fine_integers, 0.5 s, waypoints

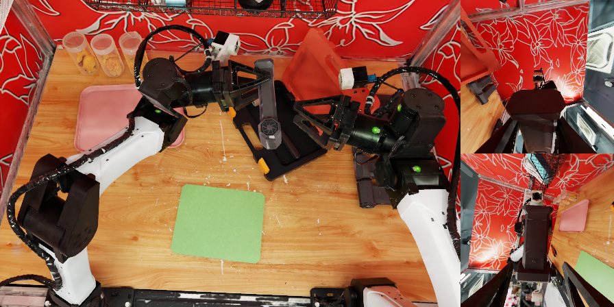R 315 -141 330, 39 92 -10, 20 -19 -96, 74. L 380 -74 332, 2 -98 17, -20 17 97, 50. Camera -2 -4 852, 41 -1 -91, 0 -100 2
31458,-14061,32990,-16884,1200,-4926,7360,38038,-7366,33190,13947,-1246,1747,5019

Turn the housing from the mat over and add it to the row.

33011,-8374,32762,-17072,1633,-4532,7457,38038,-7366,33190,13947,-1246,1747,1005
